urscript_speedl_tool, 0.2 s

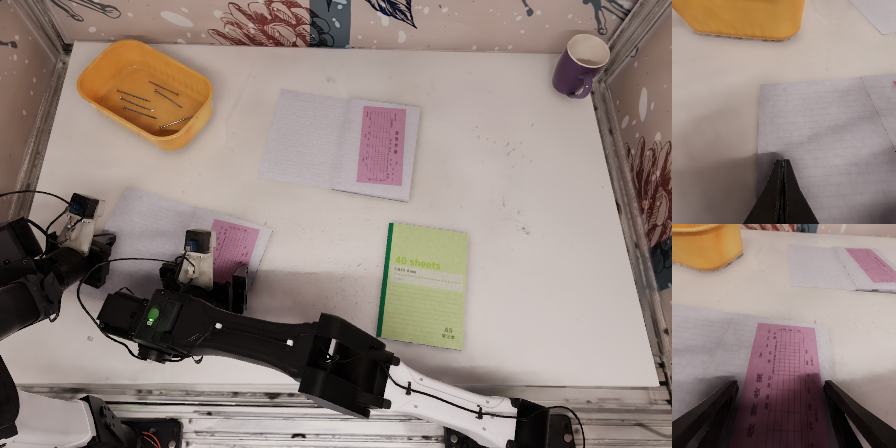R -173 831 275, 18 61 78, 98 -7 -17, 85. L -367 837 323, 25 69 68, 93 2 -36, 0. Camera 854, 3 92 40, 100 -3 0

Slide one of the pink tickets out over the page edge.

speedl(in_tool([-0.009, 0.047, 0.001, 0.01, 0.01, 0.01]), a=5) # right
rq_move(1) # right
speedl(in_tool([0.000, 0.000, 0.000, 0.00, 0.00, 0.00]), a=5) # left
rq_move(255) # left
